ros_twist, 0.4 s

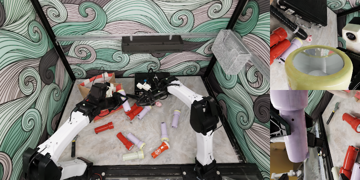R 305 20 229, -36 90 -24, 40 -8 -91, 58. L 312 97 253, 54 -66 -53, 0 -63 78, 35. Camera -161 25 879, 66 2 -75, -1 -100 -3

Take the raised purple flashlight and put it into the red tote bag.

right_twist: {linear: {x: -0.002, y: -0.094, z: -0.036}, angular: {x: -0.57, y: 0.06, z: -0.12}}
right_gripper: {position: 0.072}
left_twist: {linear: {x: 0.016, y: 0.084, z: 0.057}, angular: {x: 0.49, y: 0.22, z: 0.25}}
left_gripper: {position: 0.018}
